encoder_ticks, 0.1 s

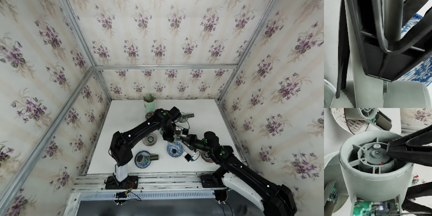R joints 30 47 24 -2 -26 -103, 208 -87 190, 47 80 -37, 16 34 93, 36. L joints -49 107 103 -74 13 52, 230 -20 190, -3 -29 -96, -98 21 -4, 57. Camera -122 58 896, 65 -2 -76, -2 -100 1
2391,2584,2324,2026,1752,880,36,1486,3268,3220,1209,2196,2640,57

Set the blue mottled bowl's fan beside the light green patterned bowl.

2395,2583,2327,2014,1756,879,0,1484,3269,3221,1212,2193,2640,78
